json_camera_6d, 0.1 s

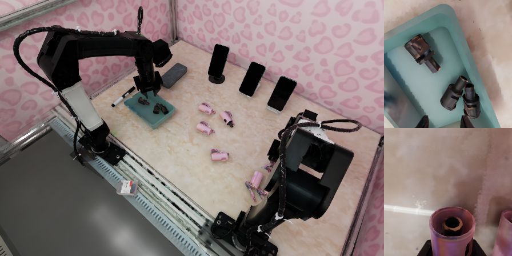R 313 127 771, 3 50 87, 86 43 -28, 31. L -173 -140 883, -4 52 86, 93 -30 22, 28. Camera 733, 0 -58 -81
{"right": {"position": [0.313, 0.127, 0.771], "rotation": [0.515, -0.750, 0.416, 0.857, 0.434, -0.279], "gripper": 0.031}, "left": {"position": [-0.173, -0.140, 0.883], "rotation": [-0.373, -0.802, 0.466, 0.927, -0.301, 0.225], "gripper": 0.028}}

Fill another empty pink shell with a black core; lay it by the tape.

{"right": {"position": [0.312, 0.142, 0.771], "rotation": [0.524, -0.703, 0.481, 0.852, 0.430, -0.299], "gripper": 0.000}, "left": {"position": [-0.179, -0.144, 0.892], "rotation": [-0.448, -0.783, 0.432, 0.890, -0.341, 0.304], "gripper": 0.029}}
